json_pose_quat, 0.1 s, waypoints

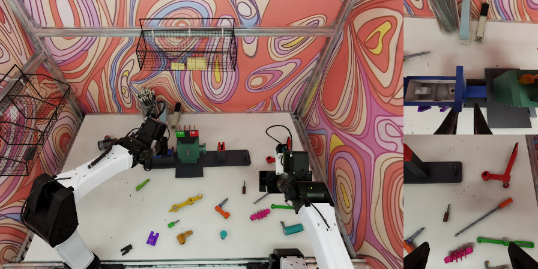R 255 -308 183, 61 -1 -79, -1 -100 1, 92. L 422 115 167, 70 0 -72, 2 -100 2, 17. Camera -129 -56 880, 64 0 -77, -1 -100 0
{"right": {"position": [0.255, -0.308, 0.183], "rotation": [0.004, 0.947, -0.002, 0.321], "gripper": 0.092}, "left": {"position": [0.422, 0.115, 0.167], "rotation": [0.006, 0.926, 0.013, 0.376], "gripper": 0.017}}

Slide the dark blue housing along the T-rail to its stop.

{"right": {"rotation": [0.002, 0.948, -0.007, 0.319]}, "left": {"position": [0.414, 0.120, 0.172], "rotation": [-0.010, 0.926, 0.018, 0.376], "gripper": 0.018}}
